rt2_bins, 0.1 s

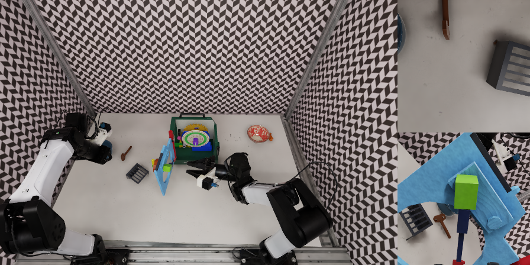R 270 -20 204, 15 99 -1, 57 -8 82, 29. L 330 324 188, 35 -9 -93, -29 -96 -2, 38. Camera -109 -52 870, 64 0 -77, 0 -100 0

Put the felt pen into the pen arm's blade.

0 128 128 128 128 128 128 174 134 136 122 130 134 129 148
